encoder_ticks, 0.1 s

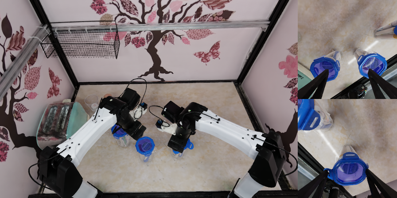R joints 48 96 84 -72 3 -15, 225 -70 157, 10 5 -99, 88 -48 7, 86. L joints -30 88 82 -70 3 9, 270 135 188, 19 -17 -97, -65 -76 1, 91. Camera -125 51 882, 64 1 -77, -1 -100 -2
2589,3137,3008,1224,2077,1881,86,1704,3051,2978,1255,2084,2155,91

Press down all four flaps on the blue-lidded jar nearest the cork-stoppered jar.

2627,3125,2965,1272,2167,1915,85,1704,3051,2978,1255,2084,2155,92
